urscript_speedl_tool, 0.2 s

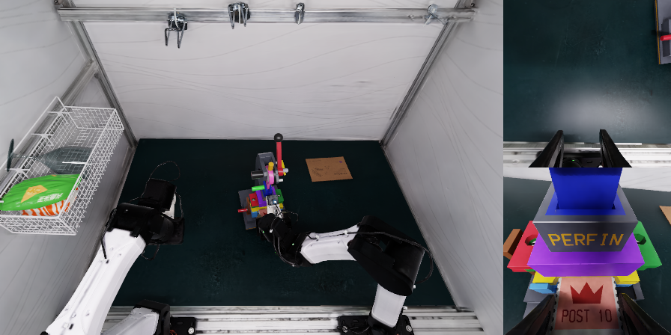R 69 815 458, -16 51 84, 98 0 19, 66. L -219 697 333, 0 94 34, 100 0 2, 40. Camera 877, 1 77 64, 100 -1 0

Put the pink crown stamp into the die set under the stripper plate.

speedl(in_tool([-0.004, -0.002, -0.006, 0.04, 0.00, 0.01]), a=5) # right
rq_move(77) # right
speedl(in_tool([0.000, 0.000, 0.000, 0.00, 0.00, 0.00]), a=5) # left
rq_move(146) # left
